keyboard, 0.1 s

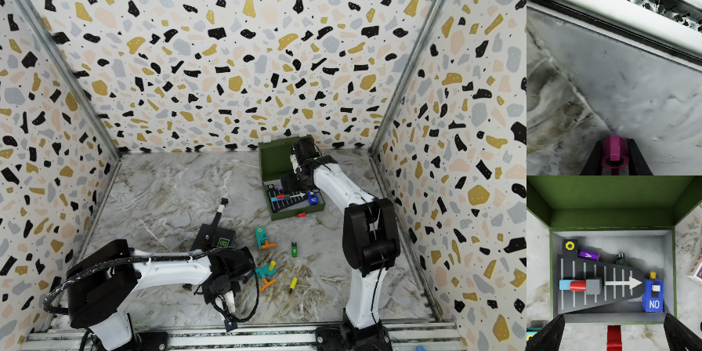R 124 750 580, -9 90 44, 98 0 22, 92. L -121 870 247, -1 100 0, -94 -1 -35, 20. Camera 884, 0 77 64, 100 0 0

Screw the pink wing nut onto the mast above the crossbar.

L> r8 x10
